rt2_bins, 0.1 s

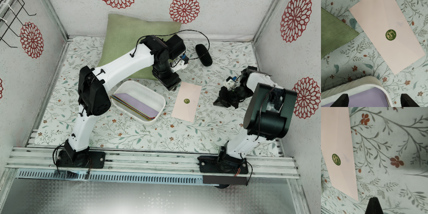R 272 -288 59, 12 50 -86, -21 -83 -52, 0. L 305 -63 154, 10 -23 -97, -77 -64 7, 61. Camera -191 -43 839, 49 2 -87, 4 -100 0

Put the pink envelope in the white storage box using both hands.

0 131 136 126 129 128 127 255 131 121 117 126 132 151 113
